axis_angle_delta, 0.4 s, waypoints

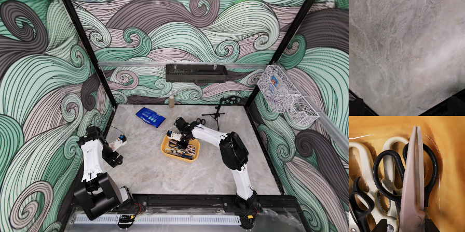R 337 19 39, 10 23 -97, 93 -36 1, 40. L 202 390 138, 14 -10 -99, -60 -80 -1, 88. Camera -124 65 893, 64 0 -77, 1 -100 1

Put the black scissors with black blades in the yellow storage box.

right position: 0.3 -0.3 6.2; rotation: 0.08 -0.03 -1.00 7.4; gripper: 4.5
left position: 0.0 0.0 0.0; rotation: 0.30 0.13 0.95 0.1; gripper: 8.9
